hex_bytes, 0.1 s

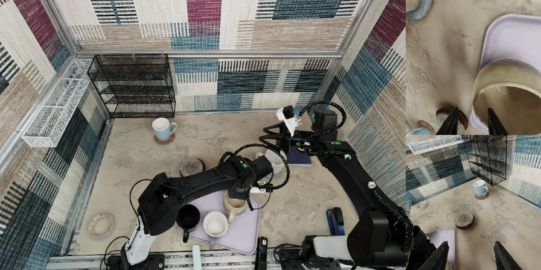R 212 589 475, -88 26 40, 45 19 87, 54. L 120 770 360, 5 95 31, -12 31 -94, 34. Camera 883, -1 78 63, 100 1 0

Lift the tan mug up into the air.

8008008008008008006917FF7FB81D8118057F6FFF
